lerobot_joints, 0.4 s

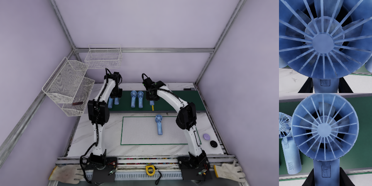R joints 33 130 125 -69 13 36, 439 -51 135, 35 -4 -94, -6 -100 2, 34. L joints -9 129 126 -83 -2 -12, 447 238 133, 9 3 -100, 4 -100 -3, 34. Camera -118 64 894, 63 -1 -78, -1 -100 1
{"right_j1.pos": 33.1, "right_j2.pos": 129.6, "right_j3.pos": 125.0, "right_j4.pos": -68.9, "right_j5.pos": 13.5, "right_j6.pos": 35.6, "right_grip.pos": 37, "left_j1.pos": -9.3, "left_j2.pos": 128.5, "left_j3.pos": 125.7, "left_j4.pos": -83.1, "left_j5.pos": -2.3, "left_j6.pos": -11.8, "left_grip.pos": 37}

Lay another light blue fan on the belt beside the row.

{"right_j1.pos": 33.8, "right_j2.pos": 135.4, "right_j3.pos": 136.7, "right_j4.pos": -73.0, "right_j5.pos": 13.0, "right_j6.pos": 33.9, "right_grip.pos": 23, "left_j1.pos": -8.1, "left_j2.pos": 129.7, "left_j3.pos": 128.7, "left_j4.pos": -82.6, "left_j5.pos": -0.5, "left_j6.pos": -8.8, "left_grip.pos": 23}
